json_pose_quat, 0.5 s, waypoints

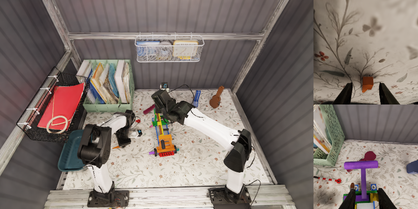R 411 21 272, 82 9 -57, 9 -100 -2, 32. L 286 271 27, -11 24 -96, -93 -37 1, 39. Camera -107 67 894, 63 -1 -78, -2 -100 0
{"right": {"position": [0.411, 0.021, 0.272], "rotation": [0.030, -0.885, -0.036, -0.463], "gripper": 0.032}, "left": {"position": [0.286, 0.271, 0.027], "rotation": [0.071, -0.820, 0.556, 0.115], "gripper": 0.039}}

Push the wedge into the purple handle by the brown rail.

{"right": {"rotation": [0.030, -0.885, -0.036, -0.464]}, "left": {"position": [0.281, 0.274, 0.017], "rotation": [0.068, -0.814, 0.564, 0.120]}}
